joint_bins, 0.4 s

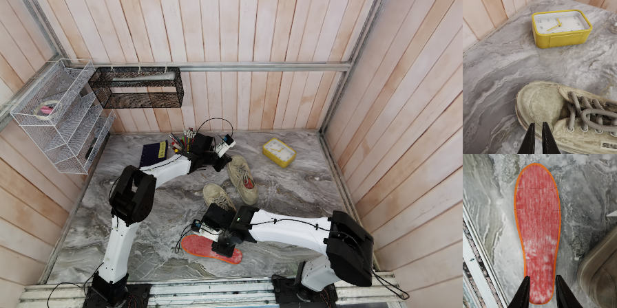R joints 64 83 54 -42 -1 -8, 135 -28 78, 11 29 -95, 94 -33 1, 28. L joints -31 132 102 -8 22 16, 497 -68 87, 42 -69 -59, -85 -53 1, 9. Camera -134 -55 869, 64 -3 -76, -3 -100 0

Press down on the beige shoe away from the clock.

98 127 158 97 131 142 37 128 128 128 128 128 128 25
